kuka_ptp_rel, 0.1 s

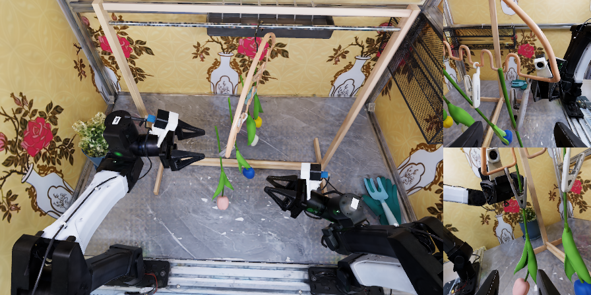R joints 27 76 5 87 -44 29, 196 -76 221, 31 93 19, 93 -25 -28, 36. L joints -6 68 43 25 80 0, 251 110 322, 6 -100 0, -100 -6 -1, 66. Camera -110 37 836, 57 3 -82, 4 -100 -1

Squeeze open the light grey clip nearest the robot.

R: PTP_REL {A1 -0.56, A2 -0.61, A3 -0.38, A4 0.01, A5 -0.31, A6 0.39}
R: GRIP(36.6)
L: PTP_REL {A1 0.03, A2 0.01, A3 -0.13, A4 0.22, A5 -0.03, A6 0.11}
L: GRIP(67.4)
